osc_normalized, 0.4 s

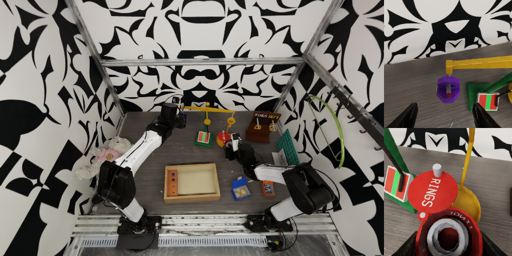R 380 -167 102, 86 21 -47, 25 -97 2, 66. L 466 128 265, 83 -21 -52, -24 -97 1, 64. Camera -123 63 903, 62 -1 -78, -1 -100 0

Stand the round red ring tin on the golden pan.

[0.000, 0.000, -0.006, 0.000, 0.000, 0.000, -0.24, 0.000, 0.000, 0.000, 0.000, 0.000, 0.000, -0.45]
